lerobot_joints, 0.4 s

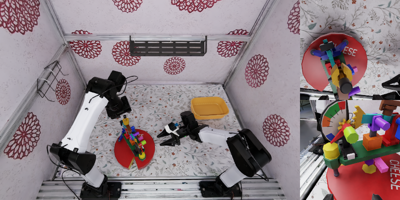R joints 29 93 43 9 -73 -37, 206 -3 146, -28 94 -21, 96 28 -4, 41. L joints -20 94 113 -95 6 -42, 281 183 286, 20 -18 -96, 33 -91 24, 45. Camera -129 61 885, 64 -1 -77, -1 -100 0
{"right_j1.pos": 28.7, "right_j2.pos": 93.4, "right_j3.pos": 42.5, "right_j4.pos": 9.2, "right_j5.pos": -73.4, "right_j6.pos": -37.3, "right_grip.pos": 46, "left_j1.pos": -20.3, "left_j2.pos": 94.2, "left_j3.pos": 113.4, "left_j4.pos": -95.4, "left_j5.pos": 6.3, "left_j6.pos": -42.1, "left_grip.pos": 52}

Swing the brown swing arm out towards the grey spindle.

{"right_j1.pos": 28.2, "right_j2.pos": 92.4, "right_j3.pos": 41.4, "right_j4.pos": 16.7, "right_j5.pos": -73.9, "right_j6.pos": -32.9, "right_grip.pos": 46, "left_j1.pos": -20.9, "left_j2.pos": 93.6, "left_j3.pos": 112.0, "left_j4.pos": -95.7, "left_j5.pos": 3.4, "left_j6.pos": -44.8, "left_grip.pos": 53}
